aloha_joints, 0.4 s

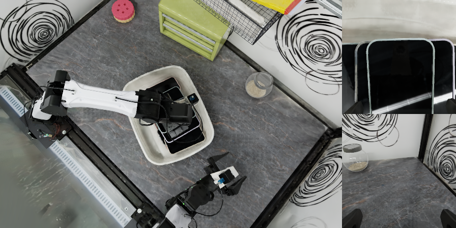R joints -1 88 7 73 14 2, 343 -350 118, 96 -25 -12, -25 -97 2, 94. L joints -51 129 113 -58 -11 -34, 338 -77 87, 32 -11 -94, -29 -96 1, 93. Camera 187 -200 902, 18 17 -97, 68 -73 0
[-0.895, 2.250, 1.980, -1.010, -0.184, -0.591, 0.99, -0.018, 1.527, 0.120, 1.281, 0.238, 0.031, 1.00]

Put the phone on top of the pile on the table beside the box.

[-0.889, 2.256, 1.954, -0.986, -0.165, -0.575, 0.99, -0.018, 1.527, 0.120, 1.281, 0.238, 0.031, 1.00]
